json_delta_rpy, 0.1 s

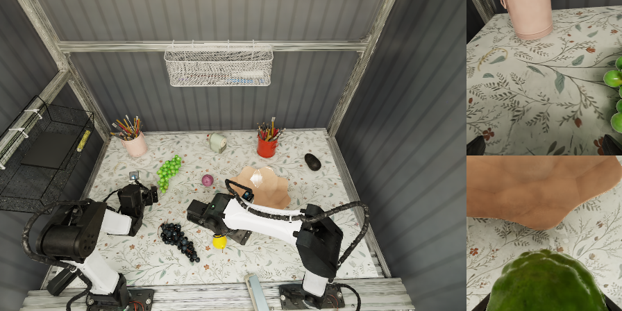R 197 -76 111, 33 -27 -90, -60 -80 2, 72. L 400 322 43, 87 23 -44, 19 -97 -14, 97. Camera -123 -59 878, 63 -1 -77, -3 -100 -1

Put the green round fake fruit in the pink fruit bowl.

{"right": {"position": {"x": 18.7, "y": -12.4, "z": 1.4}, "rotation": {"roll": 1.3, "pitch": 1.8, "yaw": 3.2}, "grip": 0.69}}
